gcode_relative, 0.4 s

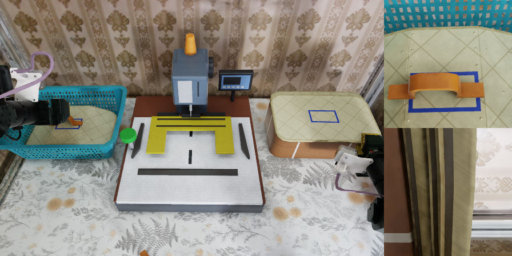R 487 -441 116, 100 -1 -5, 5 -1 100, 15. L 524 403 188, 76 1 -65, 1 -100 0, 77. Camera 8 -4 704, 66 3 -75, 2 -100 -2

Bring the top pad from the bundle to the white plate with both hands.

T1 G91 G1 X1.4 Y-1.6 Z-0.6 A0.2 B-0.1 C-0.5 S31.7
T2 G91 G1 X0.0 Y0.0 Z0.0 A0.0 B0.0 C0.0 S77.9
